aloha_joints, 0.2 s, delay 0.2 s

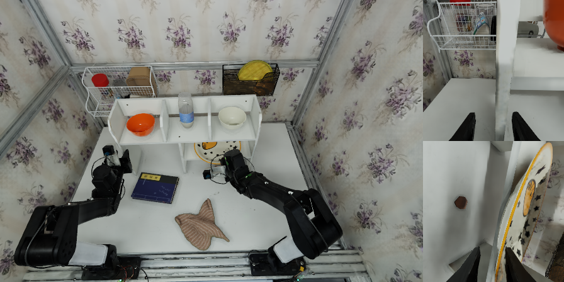R joints 28 86 45 5 10 -83, 378 -128 131, 79 23 -57, 54 17 82, 28. L joints 0 82 23 56 -4 -1, 400 314 189, 100 7 -5, 7 -100 0, 39. Camera -144 -63 876, 66 -1 -75, -2 -100 -1
[-0.007, 1.431, 0.401, 0.970, -0.067, -0.009, 0.44, 0.491, 1.495, 0.784, 0.079, 0.177, -1.457, 0.31]

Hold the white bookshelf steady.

[-0.008, 1.315, 0.325, 0.929, -0.027, -0.007, 0.45, 0.548, 1.186, 0.718, -0.149, 0.226, -1.421, 0.32]
